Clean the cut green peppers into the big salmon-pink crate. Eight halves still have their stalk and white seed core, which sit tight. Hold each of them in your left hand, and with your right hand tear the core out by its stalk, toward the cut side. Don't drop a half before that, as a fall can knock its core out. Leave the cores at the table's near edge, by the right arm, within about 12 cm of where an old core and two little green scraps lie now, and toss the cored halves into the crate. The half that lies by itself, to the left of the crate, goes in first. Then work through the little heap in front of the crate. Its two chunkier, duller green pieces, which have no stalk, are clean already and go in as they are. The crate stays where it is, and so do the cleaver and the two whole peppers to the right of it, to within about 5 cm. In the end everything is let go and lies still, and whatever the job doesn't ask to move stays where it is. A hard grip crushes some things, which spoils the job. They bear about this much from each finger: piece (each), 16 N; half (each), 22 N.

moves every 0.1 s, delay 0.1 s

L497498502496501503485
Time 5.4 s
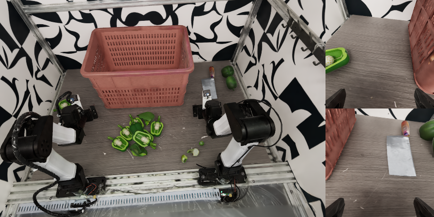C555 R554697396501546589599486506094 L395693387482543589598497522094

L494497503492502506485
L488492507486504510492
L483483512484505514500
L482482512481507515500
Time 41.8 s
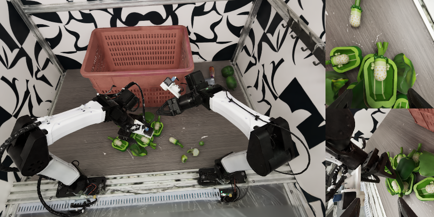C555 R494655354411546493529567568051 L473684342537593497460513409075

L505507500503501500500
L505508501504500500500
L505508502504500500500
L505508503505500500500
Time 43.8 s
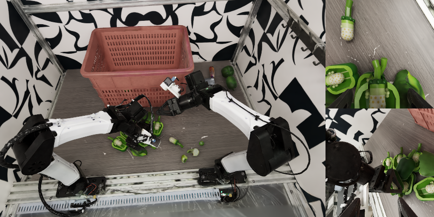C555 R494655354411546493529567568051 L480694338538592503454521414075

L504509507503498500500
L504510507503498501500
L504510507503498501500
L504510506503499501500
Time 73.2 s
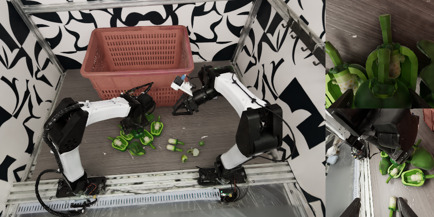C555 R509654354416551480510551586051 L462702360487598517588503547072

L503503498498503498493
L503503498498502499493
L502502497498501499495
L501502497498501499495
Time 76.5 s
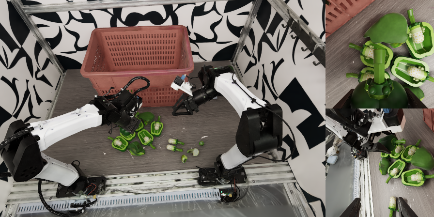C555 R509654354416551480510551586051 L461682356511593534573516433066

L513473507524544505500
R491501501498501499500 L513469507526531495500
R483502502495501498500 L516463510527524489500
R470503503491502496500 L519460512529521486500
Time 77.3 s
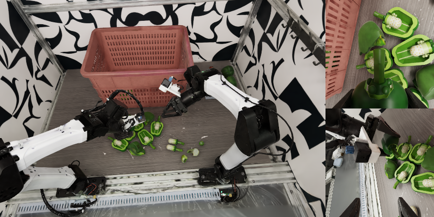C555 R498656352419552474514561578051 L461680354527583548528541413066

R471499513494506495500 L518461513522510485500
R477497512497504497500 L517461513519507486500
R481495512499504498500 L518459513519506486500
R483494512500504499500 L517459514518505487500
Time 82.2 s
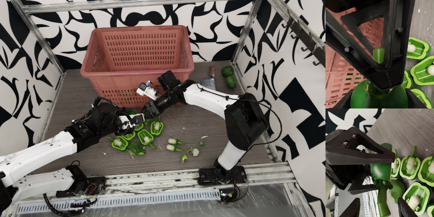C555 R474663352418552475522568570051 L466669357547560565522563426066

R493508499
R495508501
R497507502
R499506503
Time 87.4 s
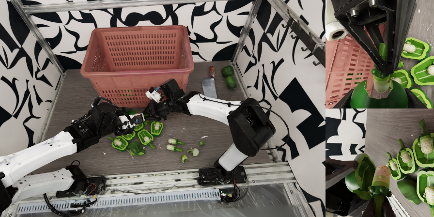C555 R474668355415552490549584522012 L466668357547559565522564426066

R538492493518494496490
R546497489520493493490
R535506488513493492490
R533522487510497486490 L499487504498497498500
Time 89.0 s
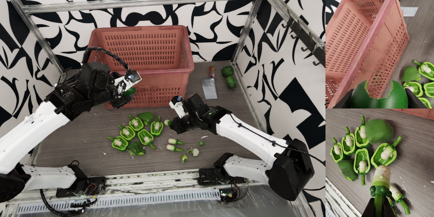C555 R510679349447580529578532553012 L466627368539559570551550430066

R534531492506507478490 L487469517492483497500
R535532492506507476490 L485474522492482496500
R535532493506508475490 L485478526492481495500
R533529495505508477490 L485485525492482496500
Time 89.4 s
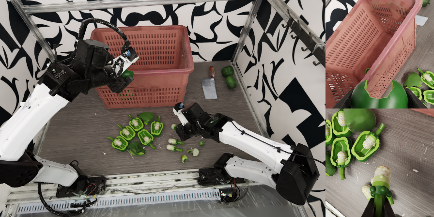C555 R516685347460584536583516553012 L466616375535560572562543435066

R529534496503508483490 L486494530492481496500
R526537497502507487490 L487500535492481495500
R520535498501506491490 L487504533494482495500
R512530499501505495490 L487511536495483495500
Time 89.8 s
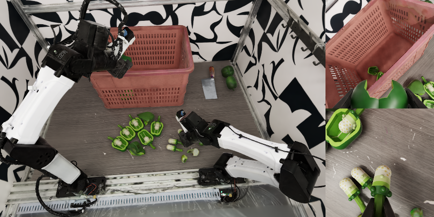C555 R523694345474588540586502551012 L463611385527562574575535444066

R506526501502504498490 L488515536496484495500
R504526501502504498490 L489515540497483494500
R505526498501503498490 L490517543498484494500
R505524497501503498490 L492518544499484493500
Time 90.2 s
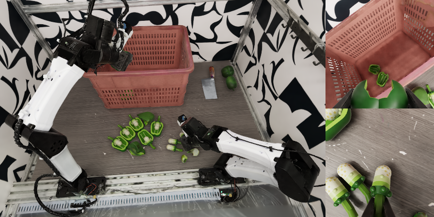C555 R525703344476588541586500551012 L460617398518565573585527455066

R506521496501504499490 L492516542501486493500
R508521495500504498490 L493509532503489494500
R509520494498504497490 L494505528504490495500
R510519493497503496490 L495503524504491496500
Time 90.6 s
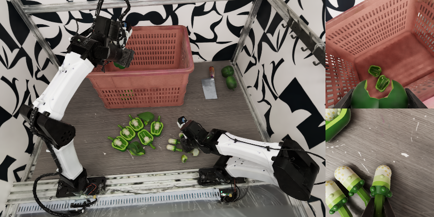C555 R524703345473585546587500550012 L459623408514566574590522463066

R511519492496503495490 L495506525503491497500
R512518491495503494490 L494508524502492497500
R512518491495503494490 L493505521502492498500
R512518490495503494490 L493501517503493498500
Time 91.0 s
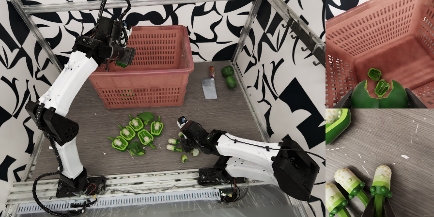C555 R524703345473584547587500550012 L459627413512566574593519468066

R512518490494503494490 L494498515503494498500
R512518490494502494490 L494499514503494498500
R511518490494502494490 L493501515503494499500
R512518490495502494490 L493502515502494499500
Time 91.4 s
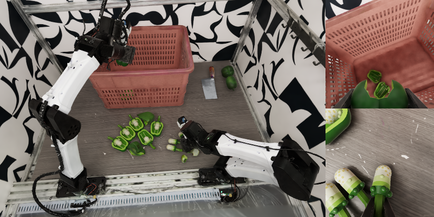C555 R524703345473584547587500550012 L458627416511565575594518471066

R512518491495503494514 L494501512502495499528
R512518491495503494507 L494499510502496500528
R512518491495503494505 L494499506502496500517
R509512493496502496500 L494500505502497501500
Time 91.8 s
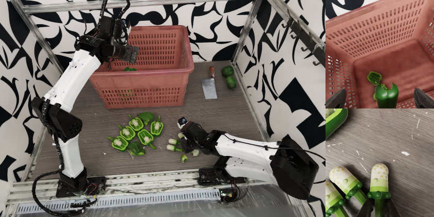C555 R525706344475586545587500550020 L458628417511565576595517472092

R506507496497502497500 L494502505501497501500
R504504497499502498500 L494503505501497501500
R503503498 L494504503500497501500
R503502499 L495505502
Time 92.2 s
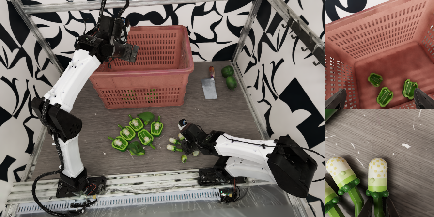C555 R526708343477587543587499548019 L457626418510563577595517474092

R504501500 L497506501
R503501499 L499505500
R503501499 L500503500
R502501499 L500503499
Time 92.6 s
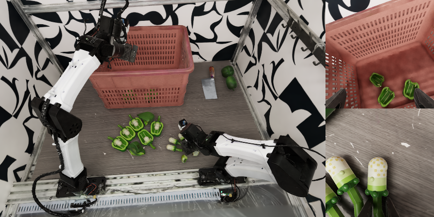C555 R526708343478587543588499548019 L457627419508563577595517476092

L501503499
L501502500
L500499500
hold
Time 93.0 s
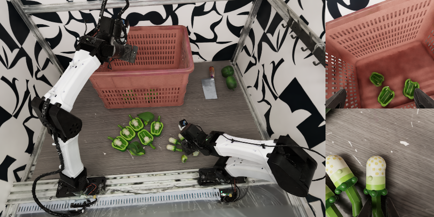C555 R527708343479588543588498548019 L457628419508564577595517476092

hold
R499486501 L504497486500503503490
R499472502 L507495473500506506490
R498462504500498503500 L510493459499509508494
R495455508501497507500 L512483449501512509500
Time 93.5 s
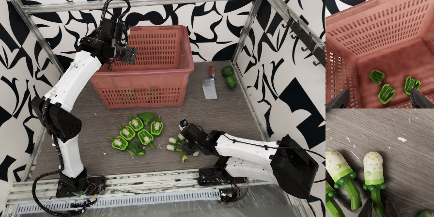C555 R527703343479588543588498548019 L458632416507567574594520473083

R498460506499495507500 L511473444503513509500
R499473501498494505500 L505475456504510507500
R497476501498492507500 L503483458503509509500
R495475502499490511500 L504492457501510511500
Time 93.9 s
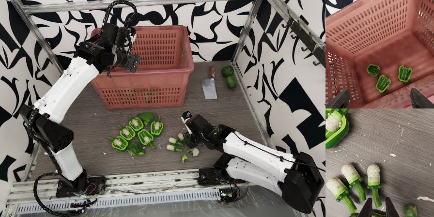C555 R528694345473586544588503548019 L462625403511565575590526464083

R494468506500489515500 L507498451499512513500
R490471505501489514500 L505495459500510510500
R488469505502486515500 L503497460501510510500
R488467504502485517500 L502502459501511511500
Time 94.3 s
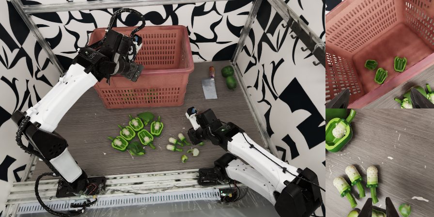C555 R530690347465584542586511549019 L466627392512567573583533455083

R489462507503486519500 L504508454501513513500
R488455508505484521500 L508514455499513515500
R486453507506482523500 L506518459498512517500
R486458505505483521500 L502517469498508516500
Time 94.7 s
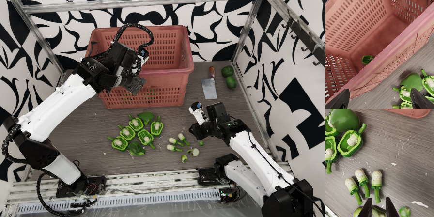C555 R531683350452578540581523553019 L470631380513570570573541445083

R486460503505482521500 L500526473496507517500
R486459502505482521500 L499531475496507518500
R488457504506483521500 L499534477495507518500
R488465502506486517500 L500539480494508518500
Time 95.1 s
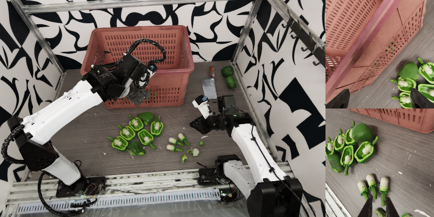C555 R531674353435568534571536561019 L474641372508575565561548437083

R488473498506488513500 L500542484494508518500
R489480496505491509500 L501548486493508519500
R492482498504494507500 L502537489495507515500
R494483500504495506500 L504536490495507513500
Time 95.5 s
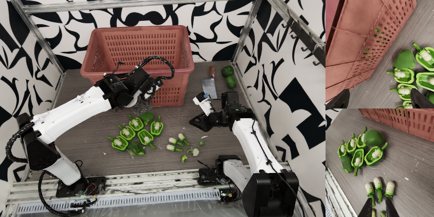C555 R529671352429564531564540565019 L474653368500581559549551430083

R494483501504496506500 L504536489496508513500
R495485501504497505500 L505543488495509515500
R496491500502498504500 L504536489495508513500
R497496499501499503500 L503536490494508513500
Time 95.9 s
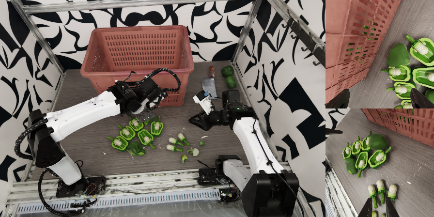C555 R528668352426560530561540569019 L477665366495584555539552424083

R499498500 L503536490494508513500
L503541488493509513500
L502537488494508513500
L500533492495507510500
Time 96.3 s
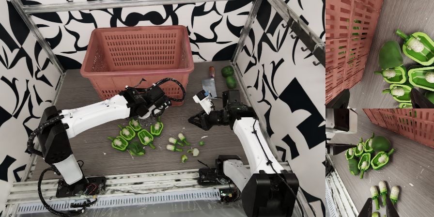C555 R527667352425559530559541569019 L478673365491585551532551420083

L499526496496506507500
L498524498497505506500
L497523498497504506500
L497521497496504505500
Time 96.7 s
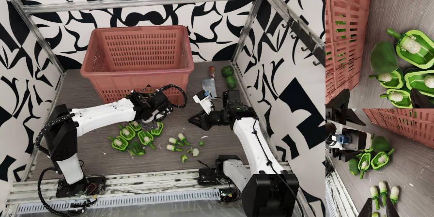C555 R527667352425558530559541569019 L479680365489586550526551418083

L496518497496503505500
L495516497496503505500
L494516497497503505500
L493517496496503505500
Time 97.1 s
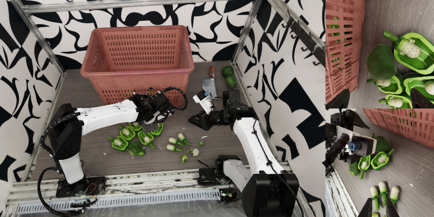C555 R527667352425558530559541569019 L480684366489586550524551417083

L493517496496503505500
L493514496496502505500
L493511495496502504500
L493509494497502504500
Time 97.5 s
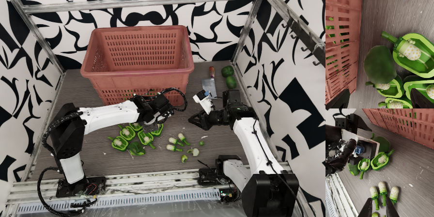C555 R527667352425558530559541569019 L480687366489586549523551417083

L493508494497502504500
L492507494497501505500
L493506494497501504500
L493506494497501504500
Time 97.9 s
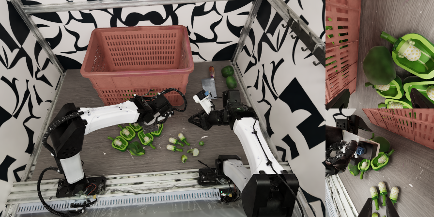C555 R527667352425558530559541569019 L480687366489586549523550417083

L493506495497501504500
L495504496498501503500
L497502498
hold
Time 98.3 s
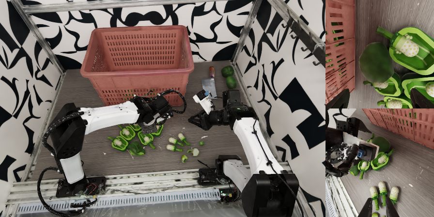C555 R527667352425558530559541569019 L478688365487587547520549415083

hold
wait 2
L500502502
L499505503
L498506504
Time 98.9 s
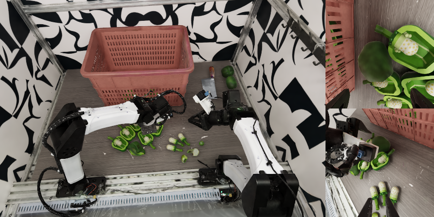C555 R527667352425558530559541569019 L478689365486587547520549415083

L498507506
L500506507
L502504507
L503505507
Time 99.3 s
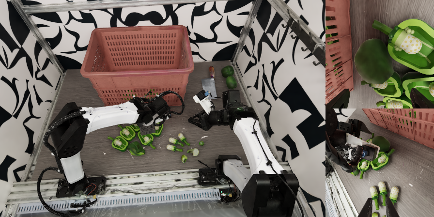C555 R527667352425558530560541569019 L476691366485587546520548415083

L503505507
L502505507
L502506507
L503506507
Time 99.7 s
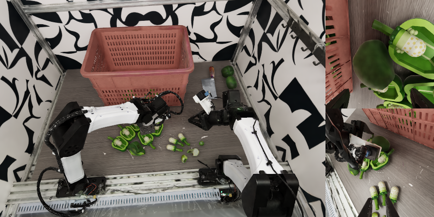C555 R527667352425559530560541569019 L475693367485587546519548415083

L504505507
L503506507
L503506508
L503505507
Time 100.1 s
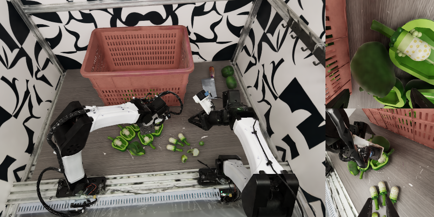C555 R527667352425559530560541569019 L475696368485587546519548415083

L503505508
L503506507
L503505507
L503506507
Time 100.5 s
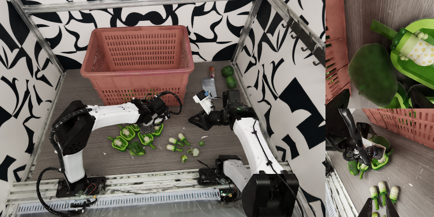C555 R527667352425559530560541569019 L475698369485587546520548415083

L502507507
L502507506
L502507506
L502507506
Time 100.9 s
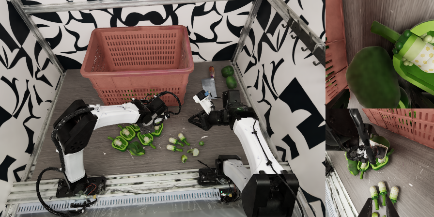C555 R527667352425559530560541569019 L475700371485587546520549415083

L502506506
L502507506
L502508506
L502507506
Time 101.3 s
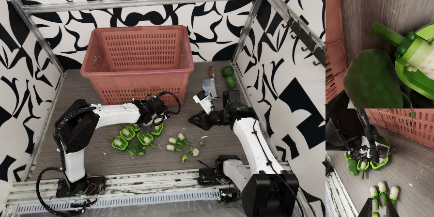C555 R527667352425559530560541569019 L475702372486587547520549415083

L501508506
L501508506
L502507506
L503505504
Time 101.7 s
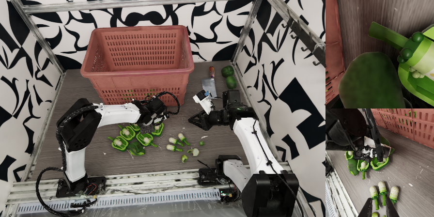C555 R527667352425559530560541569019 L474704373485587546520549415083

L504503503
L504501502500500498495
L504501502500500498495
L503501502500500498495
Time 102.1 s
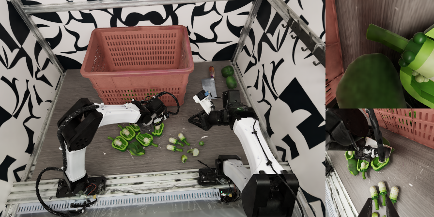C555 R527667352425559530560541569019 L474705374485587546520549415080

L503501502500500499495
L503500501500500499495
L503500501500500499495
L502500500500500499495
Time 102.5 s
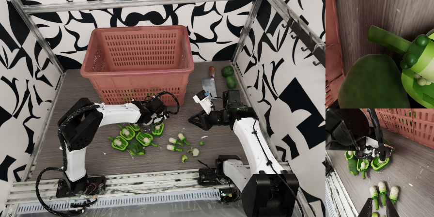C555 R527667352425559530560541569019 L474705374486587547520549415073

L502499500500500499495
L501499500500500500495
L501499500500500500495
L501499500500500500495
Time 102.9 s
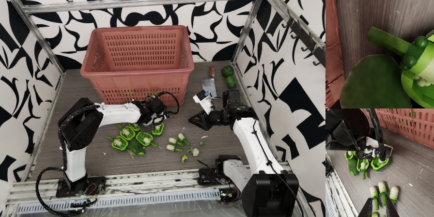C555 R527667352425559530560541569019 L474705374486587547520549415069

L501499500500500500495
L501499500500500500508
hold
hold
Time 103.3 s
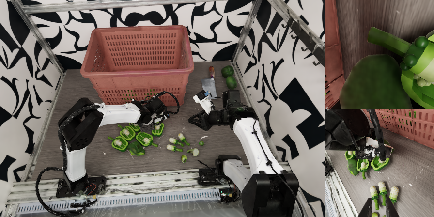C555 R527667352425559530560541569019 L474705374486587547520549415068

hold
L501485499
L501471498
L501449497502498498500
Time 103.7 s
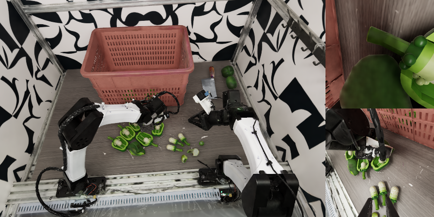C555 R527667352425559530560541569019 L474704374485588545519547414068

L500429497504497496500
L498413496509494492500
L498428497509494492500
L494430496510492492500
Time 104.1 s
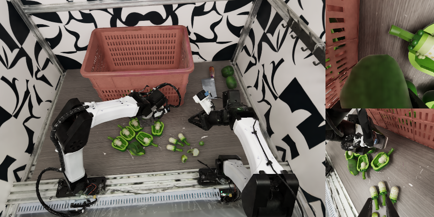C555 R527667352425559530560541569019 L475689373487588546523548415068

L490431496510489492500
L489422496512487490500
L490410496515487487500
L490427497513490489500
